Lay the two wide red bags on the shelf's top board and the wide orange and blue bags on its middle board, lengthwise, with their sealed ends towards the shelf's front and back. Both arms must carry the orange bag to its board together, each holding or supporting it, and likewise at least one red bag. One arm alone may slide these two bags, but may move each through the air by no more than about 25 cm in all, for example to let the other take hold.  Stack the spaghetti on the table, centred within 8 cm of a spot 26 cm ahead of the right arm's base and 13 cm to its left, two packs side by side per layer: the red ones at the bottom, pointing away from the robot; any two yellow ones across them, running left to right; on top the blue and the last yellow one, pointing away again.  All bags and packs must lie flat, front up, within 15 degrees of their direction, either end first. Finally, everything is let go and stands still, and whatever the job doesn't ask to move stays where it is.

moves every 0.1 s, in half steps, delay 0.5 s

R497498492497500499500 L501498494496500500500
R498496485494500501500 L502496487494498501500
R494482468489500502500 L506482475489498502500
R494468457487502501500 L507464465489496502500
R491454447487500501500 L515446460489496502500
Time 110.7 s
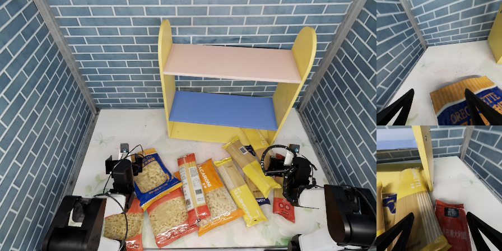C550 R603704374516545588598501481092 L430694375472531591595523522093

R489452444484502501500 L517438459489496502500
R481454443479500501500 L523442457483496499500
R477448448477498500500 L527452453475498497500
R467446455472494501500 L536464447466500495500
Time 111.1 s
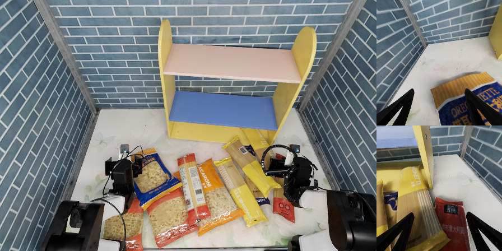C550 R603702371516547587598501481092 L430694372471535589595525521093

R459450453467492499500 L541472441461502491500
R449456452461490501500 L545476439459502490500
R448458450458490500500 L545474437459502490500
R448458447458490500500 L545472437458502493500
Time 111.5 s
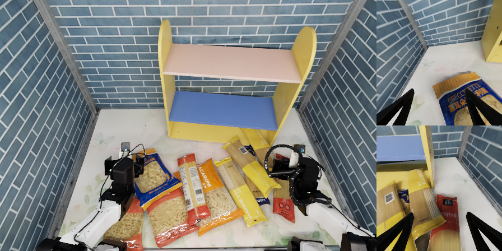C550 R600692364516550585598500482092 L435683366472537589595525519093

R448458447460490499500 L545472437458502493500
R449462444457490499500 L544474438456502494500
R449464444457492499500 L544476438456504494500
R452460445457492499500 L547476436455506492500
